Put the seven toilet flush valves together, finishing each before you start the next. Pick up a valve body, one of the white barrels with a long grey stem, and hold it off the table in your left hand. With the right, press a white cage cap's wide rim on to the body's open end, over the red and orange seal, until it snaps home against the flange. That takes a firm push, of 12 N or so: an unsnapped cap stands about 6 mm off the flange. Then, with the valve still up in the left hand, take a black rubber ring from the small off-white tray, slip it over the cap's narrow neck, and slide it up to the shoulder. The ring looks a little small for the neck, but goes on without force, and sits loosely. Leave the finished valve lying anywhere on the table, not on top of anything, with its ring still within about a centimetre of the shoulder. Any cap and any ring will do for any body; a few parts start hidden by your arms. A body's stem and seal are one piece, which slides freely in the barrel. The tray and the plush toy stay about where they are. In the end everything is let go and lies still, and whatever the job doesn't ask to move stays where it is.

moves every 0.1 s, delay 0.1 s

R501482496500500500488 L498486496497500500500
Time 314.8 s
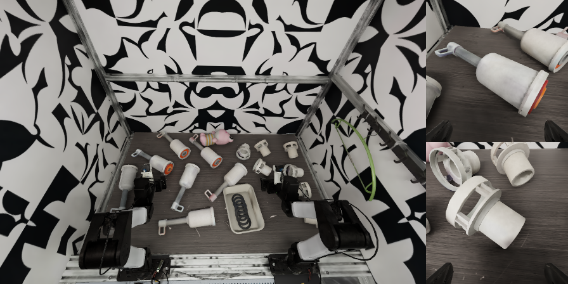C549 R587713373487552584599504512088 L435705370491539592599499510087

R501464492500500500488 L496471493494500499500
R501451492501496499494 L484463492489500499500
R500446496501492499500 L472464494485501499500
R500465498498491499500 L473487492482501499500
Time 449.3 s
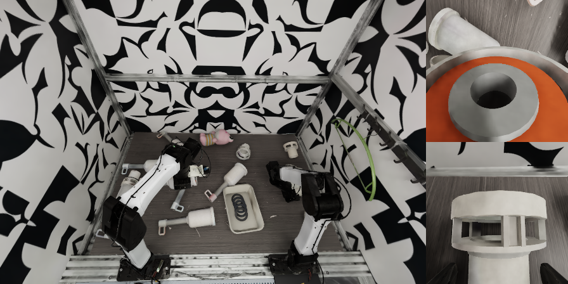C549 R621720355574567501502499400080 L473684349487598517521520404071

L470511481495484499490
L468512483495482499490
L468514485495481498490
L473512485495484498490
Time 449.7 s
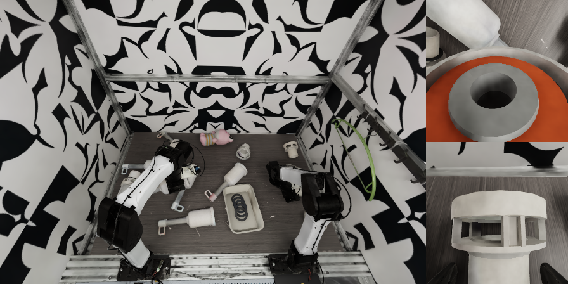C549 R621720355574567501502499400080 L464689346484598510538515409071

L471515486495483498490
L470517488495482498490
L474515488495485498490
L472517490494483499490
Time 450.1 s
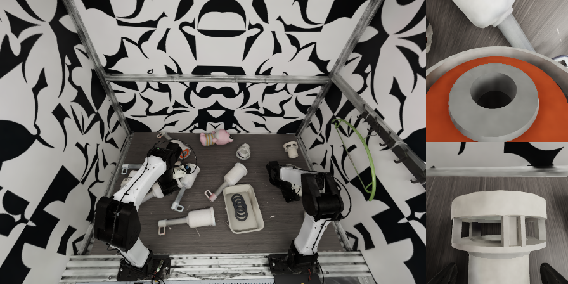C549 R621720355574567501502499400080 L455694345484599502555511417071

L472521492493482499490
L477521492493485499490
L474527493491483499490
L474529495491482498490
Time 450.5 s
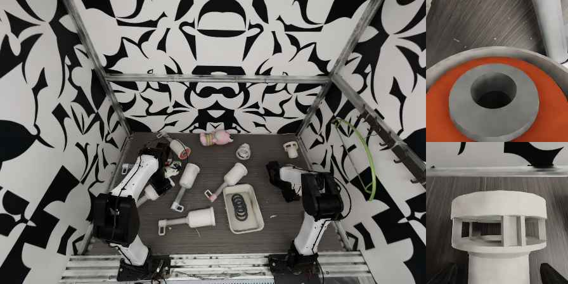C549 R621720355574567501502499400080 L446699346485599496569508428071

L479524494492485498490
L479525495492484499490
L484523496492486499490
L485524496492486498490
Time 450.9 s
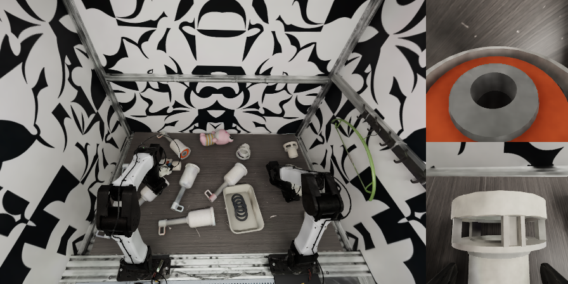C549 R621720355574567501502499400080 L439706347487598488580503440071

L488517496494489498490
L493512496496492499490
L498510496498495499490
L499511495497496499490
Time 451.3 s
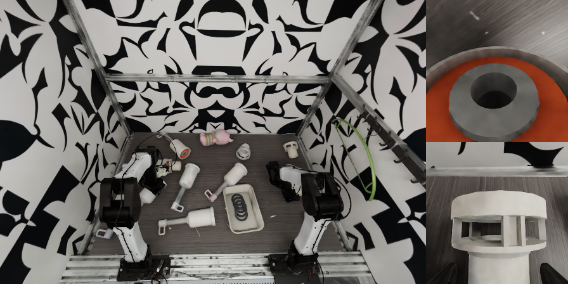C549 R621720355574567501502499400080 L436712348489598483586501449071

L499512494497497499490
L498512491496497499490
L498512489496498499490
L499514487495498499490
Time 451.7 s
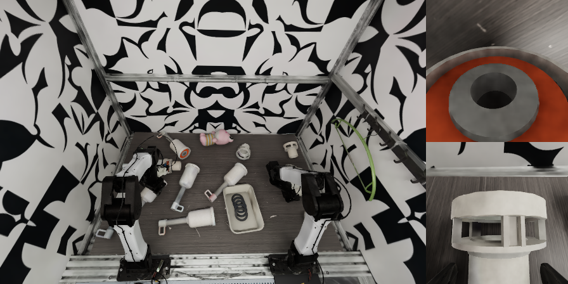C549 R621720355574567501502499400080 L436715350489598484587502451071

L499515485494499499490
L499512486494499499490
L499509486495499499490
L499505486495499499490
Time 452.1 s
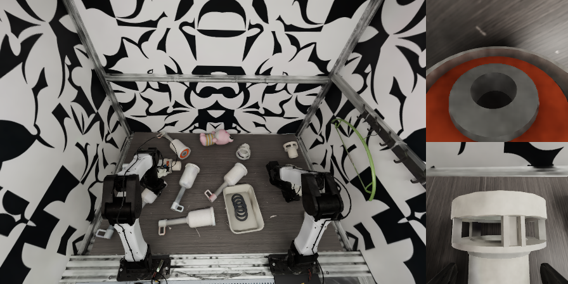C549 R621720355574567501502499400080 L436718350489598484587501451071

L499504485495499499490
L500504485495499499490
L499504485495499499490
L499503487495499499490
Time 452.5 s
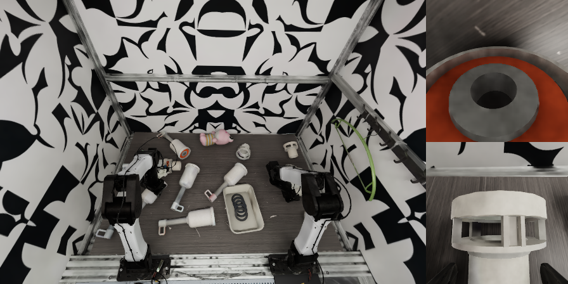C549 R621720355574567501502499400080 L436719349490598483587501451071

L500500491497500499490
L500499494
L501499496
L501498497
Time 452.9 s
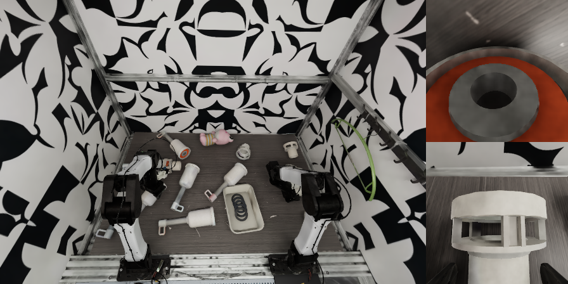C549 R621720355574567501502499400080 L435719347490598481588499452071

L501498497
L501498497
L500499498
hold
hold
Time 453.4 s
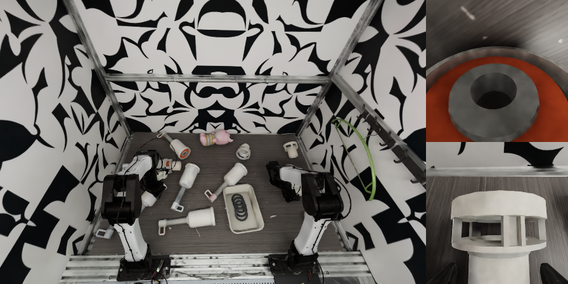C549 R621720355574567501502499400080 L435719347491597480588498452071

L500499500500500500517
L500499500500500500517
L500499501500500500514
L500499503
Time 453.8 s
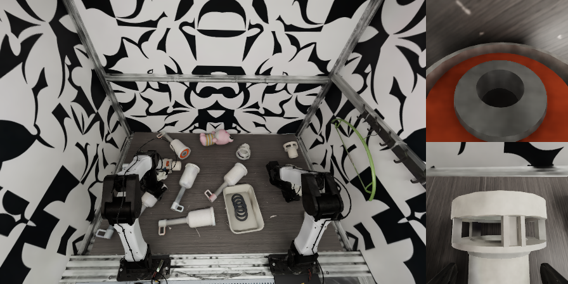C549 R621720355574567501502499400080 L435719346491597478588498452086

L500499504
L500499504
L501499505508500497500
L501498507515500493500
L502498508521500490500
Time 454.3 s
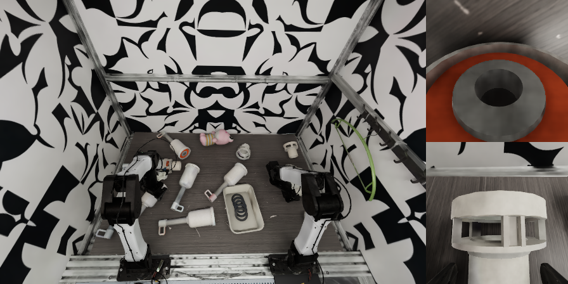C549 R621720355574567501502499400080 L436719345492598480588497452087

L502497513524500489500
L504498518526501488500
L505500520526501488500
L505500521526501487500
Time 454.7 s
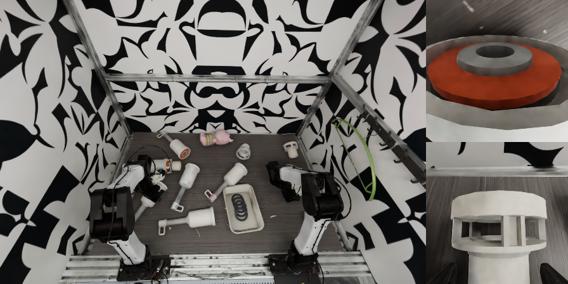C549 R621720355574567501502499400080 L436719344503600499588497453087

L505499523527502487500
L506498524528502488500
L506497524529502488500
L506496523522502491500
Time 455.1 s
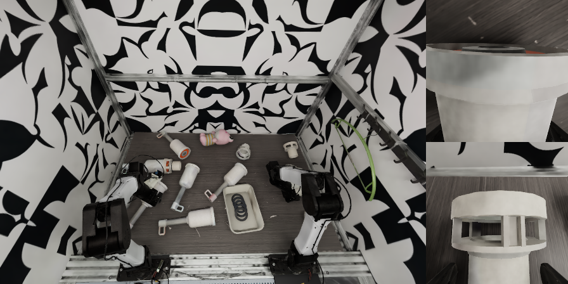C549 R621720355574567501502499400080 L437720344515597519589496454087

L504493523516502494500
L503492522512502497500
L502495516508502498500
L501496513507501499500
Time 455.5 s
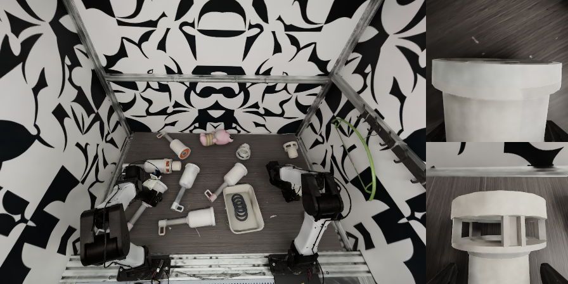C549 R621720355574567501502499400080 L438720347520593530588496453087

L500497511505501499500
L500498508504501500500
L500499505
L500500502
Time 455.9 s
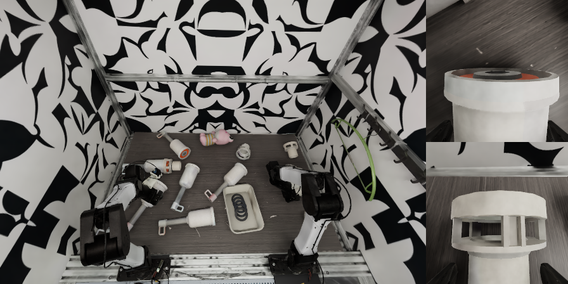C549 R621720355574567501502499400080 L438719350521592534588498452087

hold
hold
hold
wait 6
R500500500500500500460 L500501499499500500471
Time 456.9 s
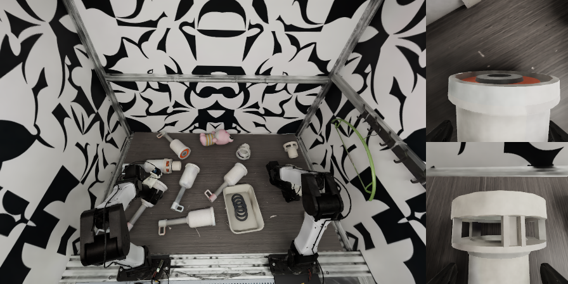C549 R621720355574567501502499400080 L438719350521591535587498451087

R500500500500500500460 L500501499499500500471
R500501500500500500477 L500501499500500500483
R500501500500500500487 L500501500500500500488
R500500500500500500487 L500501500500500500487
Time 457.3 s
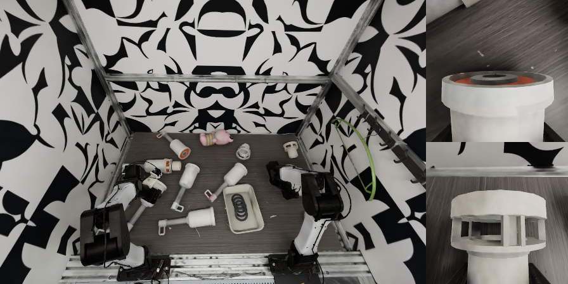C549 R621720355574567501502499400052 L438719350521591535587498451071

R500500500500500500487 L499501500500500500487
R499486500499497501490 L501482500
R499471499498494501490 L503464500
R495465498497489501490 L512453500
R491462498497486502490 L520446505504502501490
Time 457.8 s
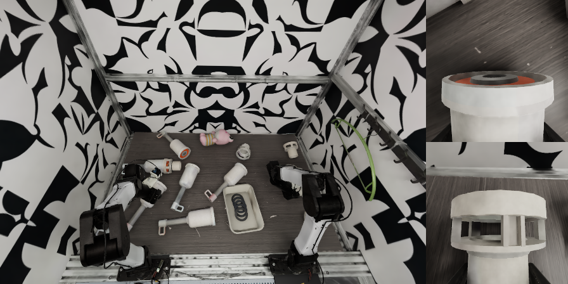C549 R621717354574567502505497400052 L438716349522592532587496451071

R488467497495483502490 L527450503504502501490
R481473492492479502490 L526462500506507502490
R475477487489475502490 L521469500509512503490
R471477485489473502490 L520472502513516503490
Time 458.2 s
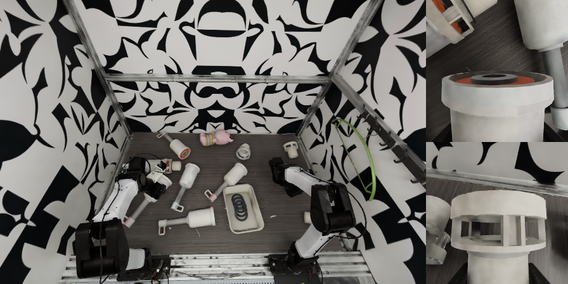C549 R618707354572569512520495402052 L447704350524591535583499444071

R469477486489473503490 L521473505516520504490
R468479486489473503490 L525474506518522503490
R468482485489472502490 L529476506519524503490
R467485483489472502490 L529477507519524503490
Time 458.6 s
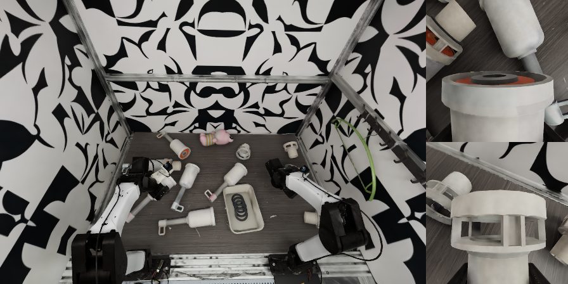C549 R609699351565572524546488412052 L453699350527588540572509431071

R467486483489472502490 L530476508520525502490
R466486484489473503490 L530476509521525502490
R466487484489473503490 L530476509521525502490
R465487484490473503490 L532476509521525502490
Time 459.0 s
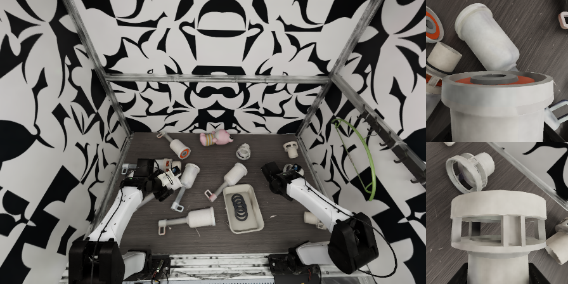C549 R599694347556576533568481429052 L461696349535583544553521418071

R464485486491473503490 L532475509522525502490
R463483488492473504490 L533476509522526501490
R462482489492473505490 L532476508522526501490
R461482489493473505490 L533476508522526501490
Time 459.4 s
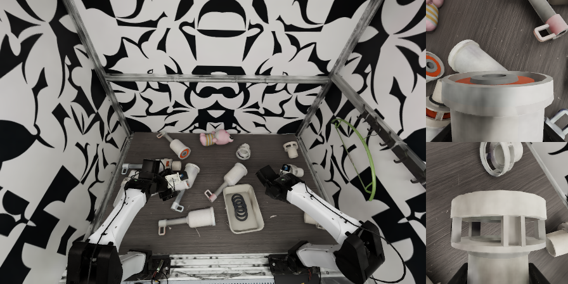C549 R588691342545581538584475452052 L470693350544577545530534411071

R461482488493473505490 L534478508522526501490
R460483488492473505490 L535480507521526501490
R460483489492473506490 L534481507521525501490
R460484489492473506490 L534484507520525501490
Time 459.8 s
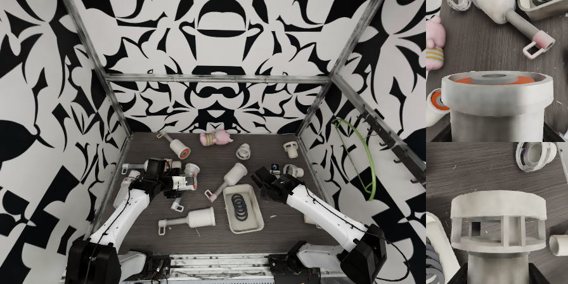C549 R577688339533585541594474478052 L479690351554571545507549413071

R459485488492472506490 L534484507521525501490
R458486488492472505490 L535484507521526500490
R457487488492472505490 L536483507521526500490
R456489489491472505490 L536484508521526500490
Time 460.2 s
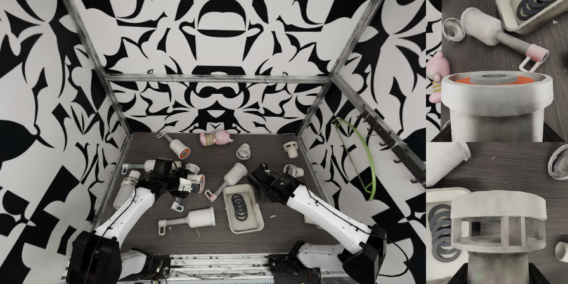C549 R566683336519589541597477506052 L488690351562567540485560422071

R456490489491472505490 L536482508522526500490
R455490490490471505490 L527479510518519498490
R455490490491471506490 L518476510515512497490
R454490491491471506490 L511476509511507496490
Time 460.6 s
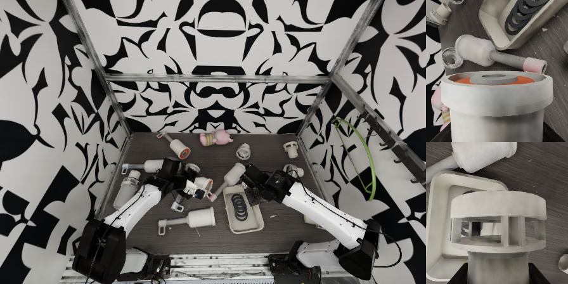C549 R554681333507593535592481533052 L495692350568565533467568434071

R454491490491471506490 L509478509509504496490
R452490492490470506490 L508479508507503496490
R452491492490470507490 L508480508507502496490
R464493493493478506490 L507483507506502496490
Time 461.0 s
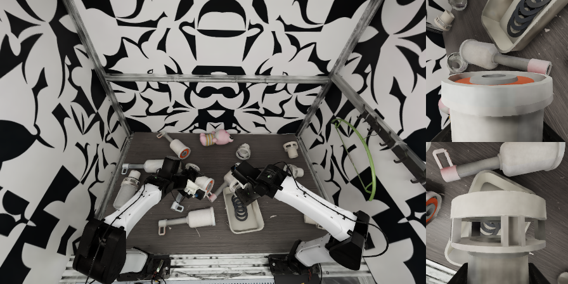C549 R542679332497596527581487557052 L497690351570563533465571439071

R467494494494479506490 L504490504503501497490
R469494495494480506490 L502495502
R467493498494480506490 L501498500
R473495497495485506490
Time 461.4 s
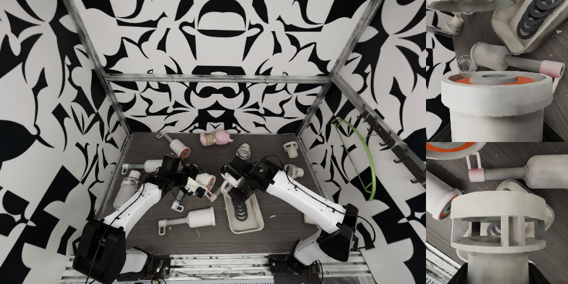C549 R535678332491598519570492571052 L498686353572559535467574442071

R477496498496488505490
R480496499497491505490
R479495501498492505490
R480496501498493506490
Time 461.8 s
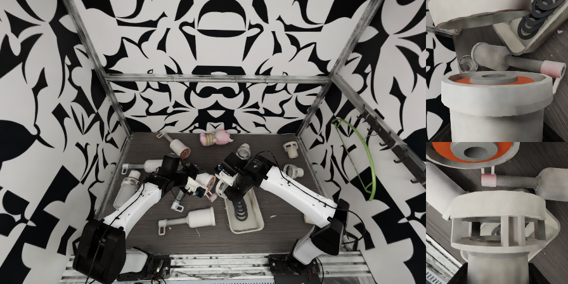C549 R530678333489598515563495578052 L498686353573559535467575442071

R481496501498493506490
R481496501498493506490
R481496502498494505490
R483496501498495505490
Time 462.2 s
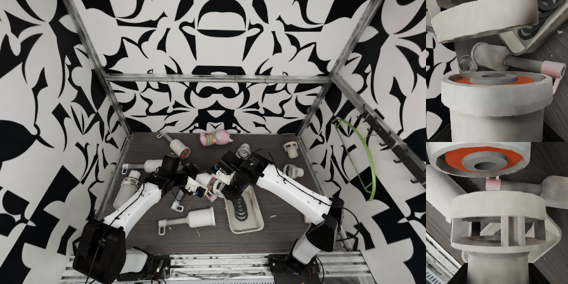C549 R527678334488598513559496580052 L498686353573559535467574442071

R486496499498496505490
R489496498499497505490
R490495498499497505490
R489495498499497505490
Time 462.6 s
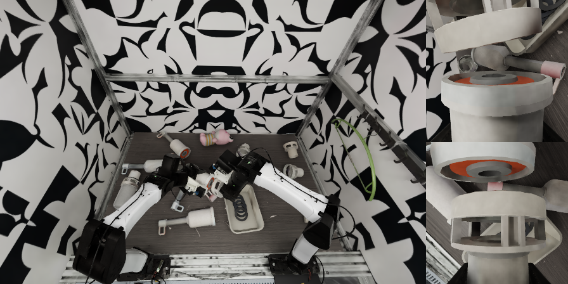C549 R526679335488598512558497581052 L498686353573559535467574442071

R489495498499497505490
R491496499499498505490
R493498499499498503490
R495499500
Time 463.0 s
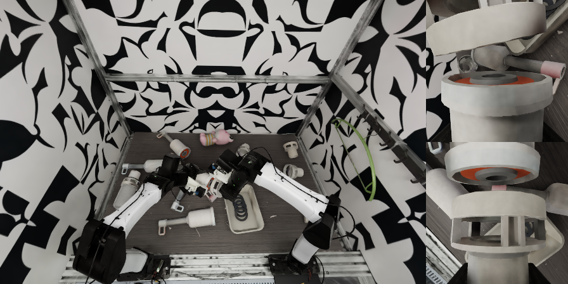C549 R525678334485598511557500582052 L498686353573559535467574442071

R496499501
R497499501
R498499501
hold
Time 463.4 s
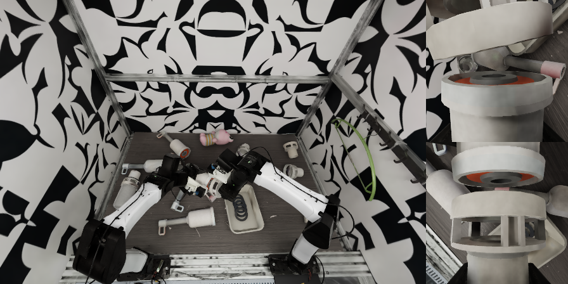C549 R524678334484598510556501583052 L498686353573559535467574442071

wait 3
L502500498
L505500496
L507500495
L508499494
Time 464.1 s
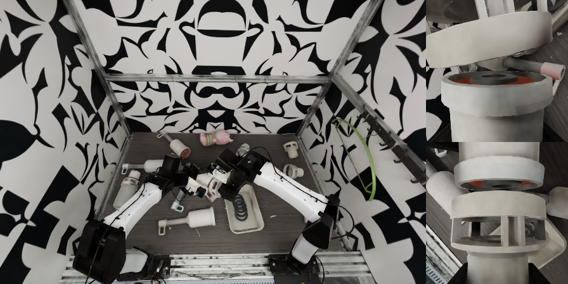C549 R523677334483598510556501583052 L499686352573560534467574441071

L506499495
L504498496
R500502501 L502498499
R500504501 L500497500
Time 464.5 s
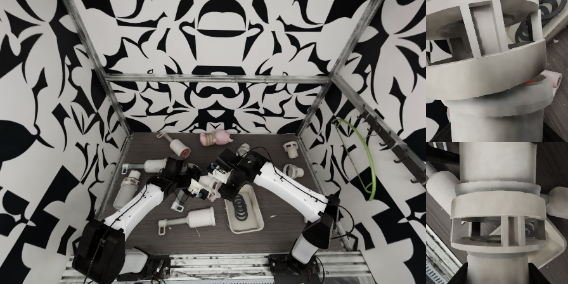C549 R523677334483598510556501583052 L501687350572560533466573441071

R500508501 L500498500
R500511501
R499513501
R500512501501501501490
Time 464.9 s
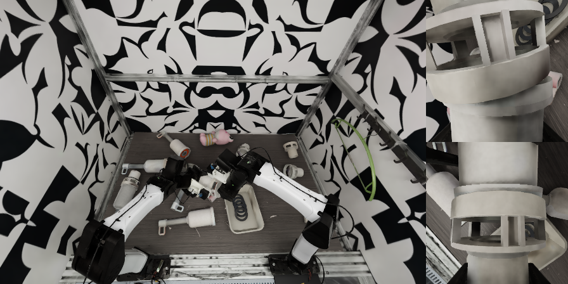C549 R523679334483598511556501583052 L501686350572560534467573440071

R500510501503501503490 L500498501
R500509501504501506490 L500497501
R500506501506501508490 L502493501502501498490
R500505501507501510490 L504491500503502498490
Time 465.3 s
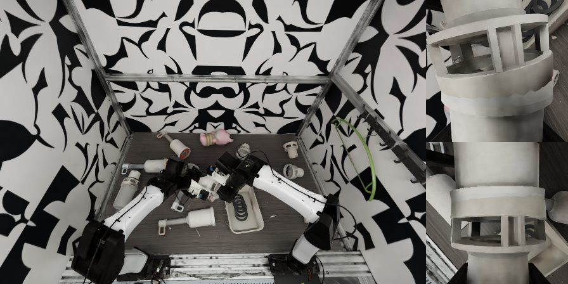C549 R522682335480597512555501583052 L500688350570562535466572439071

R500505502508502511490 L503492500502502498490
R499505502508502513490 L503492500502502498490
R497501504505502515490 L505492499502503497490
R495497505502503518490 L507493497501504497490
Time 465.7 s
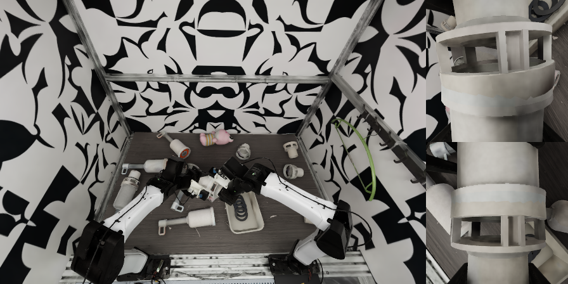C549 R522684335470593520555500583052 L501688350571562535466573440071

R491492505496503520490 L509492495501505496490
R489488507492503521490 L511493492500506496490
R489488507494502517490 L511494492500506496490
R489489506497501513490 L510495491499506497490
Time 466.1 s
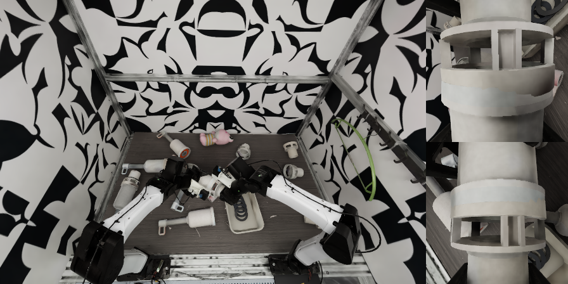C549 R522684335460590516557511582052 L501687350571560536467574442071

R489490505501501510490 L509497490498506497490
R489491506502500509490 L509497490498506497490
R489491506502500508490 L509497490498506497490
R490491506502500508490 L509497490498506497490
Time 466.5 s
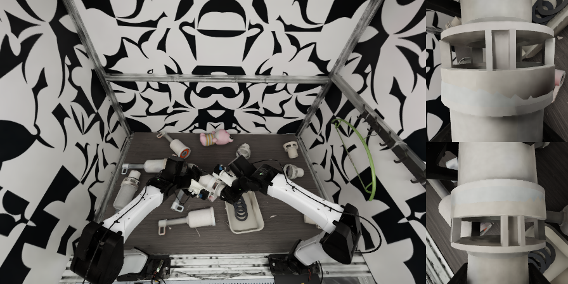C549 R521683335457589514557515581052 L501686351571560536467575442071

R490491506503500508490 L509498490498505497490
R492493505503500506490 L507499492498504498490
R488490509503500509490 L511498488497506497490
R484486513504500511490 L514496484497509496490
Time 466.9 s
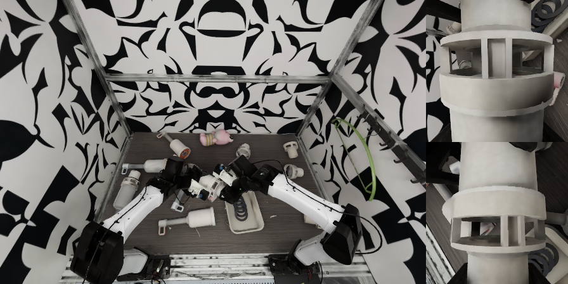C549 R521683335455588513557517580052 L502686350573559535467575442071

R480483516506499512490 L517495481496510495490
R476480520509499513490 L521494477496512494490
R473476523512499514490 L524493472495515493490
R470473527514499515490 L527492468494517492490
